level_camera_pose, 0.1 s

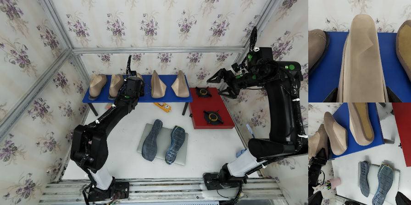R 296 402 439, -51 71 48, 74 65 -18, 94. L -109 530 575, -5 43 90, 100 -1 6, 60. Camera 789, 1 76 65, 100 -1 0
R574600360449571548574565482094 L473633394495543590600499506060

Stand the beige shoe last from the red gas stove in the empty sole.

L472637395496543590600500504019
